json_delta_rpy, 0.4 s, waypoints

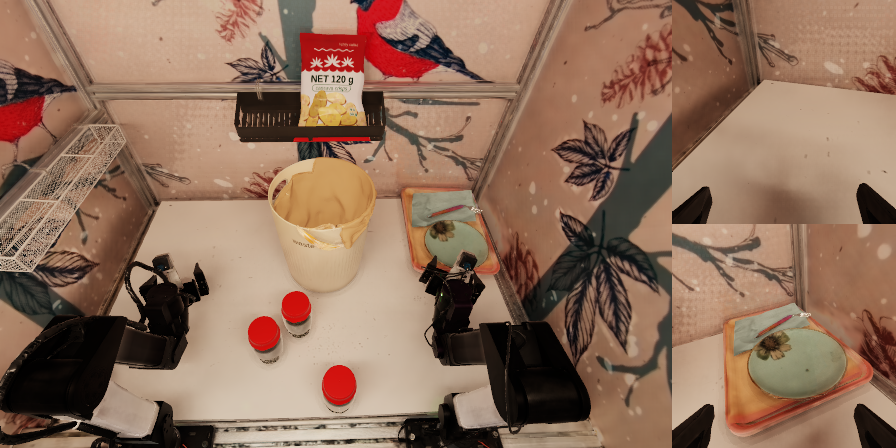R 350 -366 136, 91 -38 -16, -40 -91 -11, 94. L 361 348 115, 92 31 -22, 31 -95 -4, 94. Camera -127 -40 841, 67 -3 -74, -3 -100 1

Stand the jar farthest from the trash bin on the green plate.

{"right": {"position": {"x": -99.1, "y": 118.7, "z": 17.4}, "rotation": {"roll": 15.8, "pitch": 15.2, "yaw": 24.0}}}
